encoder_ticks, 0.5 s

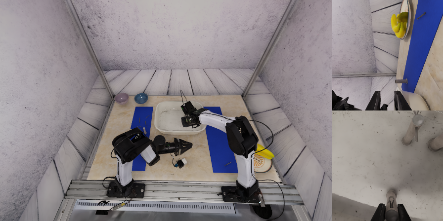R joints 36 118 87 -32 9 18, 421 -42 67, 47 12 -88, 27 -96 1, 13. L joints -43 109 24 82 36 91, 216 -42 125, 16 -99 -4, -1 4 -100, 16. Camera -157 50 862, 65 6 -76, 4 -100 -4
2454,3391,3037,1684,2153,2249,13,1554,3286,2326,2978,2460,3079,16

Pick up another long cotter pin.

2452,3396,3020,1705,2147,2244,28,1554,3286,2326,2978,2460,3079,14
